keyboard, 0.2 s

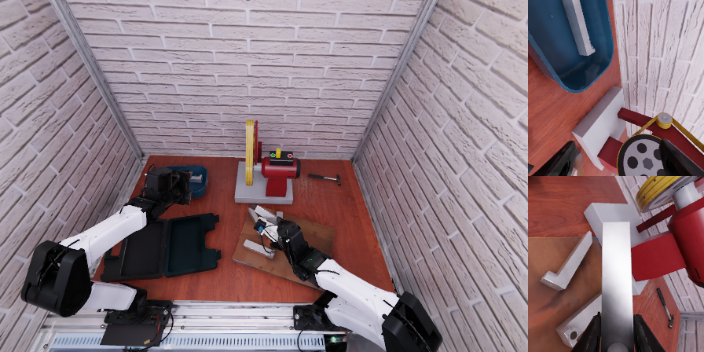R 75 743 404, -24 48 84, 47 -70 53, 27. L -266 696 548, 23 51 83, 12 -86 50, 75. Camera 887, 3 76 65, 100 -3 0

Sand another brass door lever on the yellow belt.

R> a22 r8 w8 i5 q4 l4 x27 L> d13 r4 s19 i5 e3 l2
